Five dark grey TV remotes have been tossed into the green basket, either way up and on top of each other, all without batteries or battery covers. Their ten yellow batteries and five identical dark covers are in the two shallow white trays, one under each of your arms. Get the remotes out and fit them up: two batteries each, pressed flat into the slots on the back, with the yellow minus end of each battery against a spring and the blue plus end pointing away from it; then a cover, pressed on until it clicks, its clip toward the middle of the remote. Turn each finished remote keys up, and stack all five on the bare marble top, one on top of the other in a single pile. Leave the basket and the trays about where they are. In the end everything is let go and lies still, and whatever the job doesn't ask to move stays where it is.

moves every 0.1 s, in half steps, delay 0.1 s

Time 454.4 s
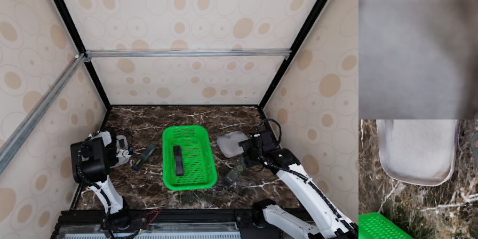C550 R579676347496581559530557423072 L406720350478597491538500407026

hold
L500500502498500500474
L500500502498500500474
L500498502498500500490
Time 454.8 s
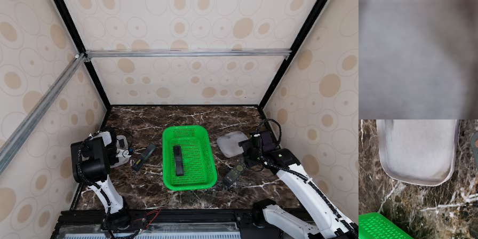C550 R579676347496581559530557423072 L406720350478597491538500407010

L500498502500500500491
L500498502500500500491
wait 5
L500486500
L500474500
L500470500
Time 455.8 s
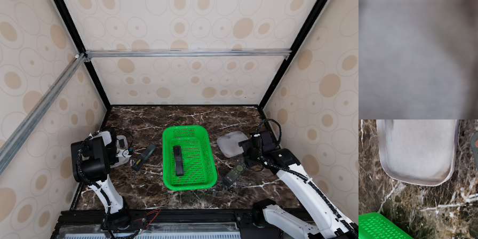C550 R579676347496581559530557423072 L406720350478597491538499407010

L500468500
L502460498
L502450496
L514438499506496500491
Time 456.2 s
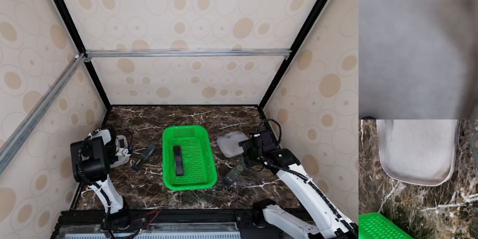C550 R579676347496581559530557423072 L406717350479597489538498407010

L524432500512490499491
L544438501518480495491
L558450500523472492491
L572462501527464488491
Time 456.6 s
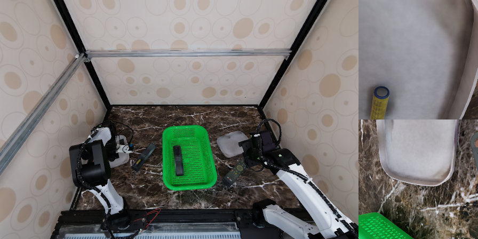C550 R579676347496581559530557423072 L410709352479598495542504409009

L582474500527458484491
L588480496528454480491
L588482500528450476491
L588482506528450474491
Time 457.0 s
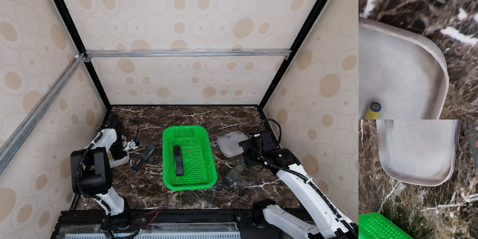C550 R579676347496581559530557423072 L423706352486599503557510418009

L587480510528448472491
L587480512526450470491
L581482512524452470491
L559484510520462475491
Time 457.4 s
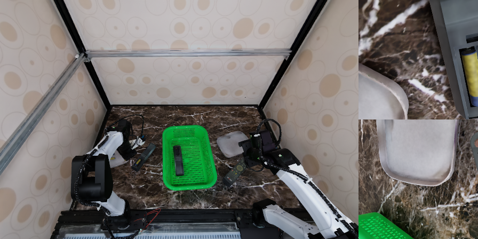C550 R579676347496581559530557423072 L437704353496599511573511433009

L549492510516466477491
L543496509514470479491
L542500507513474481491
L531496508513480485491
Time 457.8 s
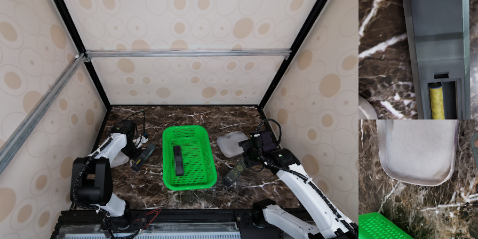C550 R579676347496581559530557423072 L443704353502599514582506443009

L523498510513484487491
L519500511513488489491
L518504507511490491491
L518504507511490491491
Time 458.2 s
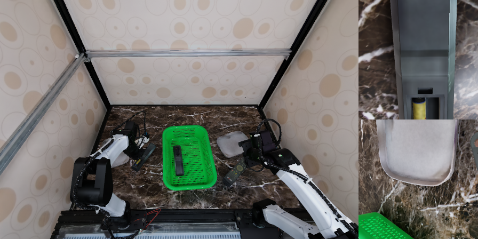C550 R579676347496581559530557423072 L446706353505599515586504448009

L514504507511492493491
L510508507510494495491
L508506507508496495491
L505502508508498497491
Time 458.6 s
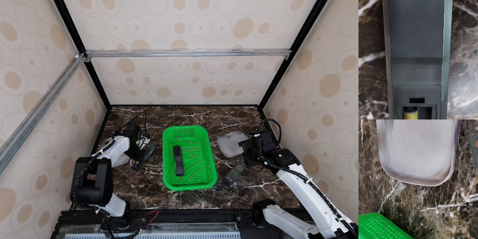C550 R579676347496581559530557423072 L447708353506598516587503450009

L505498508508498497491
L504498506508498497491
L504498504506498496491
L504498504506498496491
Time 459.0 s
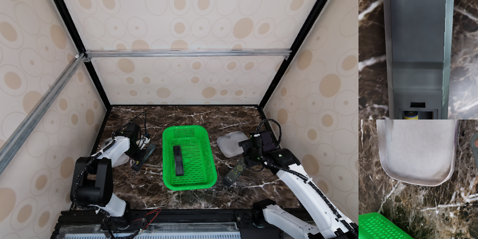C550 R579676347496581559530557423072 L447708354506598518587503451009

L504496502506498496491
L502494504506498498491
L502492504
L502494504
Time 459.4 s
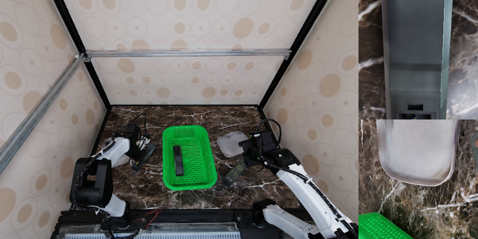C550 R579676347496581559530557423072 L448708354507598520587503451009

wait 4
L498506500498502500491
L500512500496502500491
L498516500
L498518500494502500491
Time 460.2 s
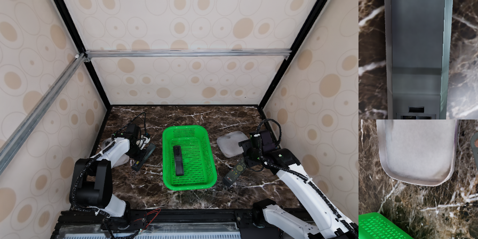C550 R579676347496581559530557423072 L448708354507598521587504452009

L498528498490502501491
L498536496488502501491
L498532498490502501491
L498528498490502501491
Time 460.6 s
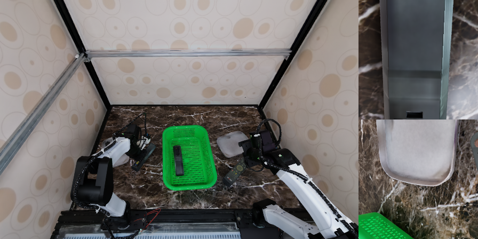C550 R579676347496581559530557423072 L448710354507598518587502451009

L498528498490502501491
L498528496490502501491
L496524494490502501491
L495520492492502501491
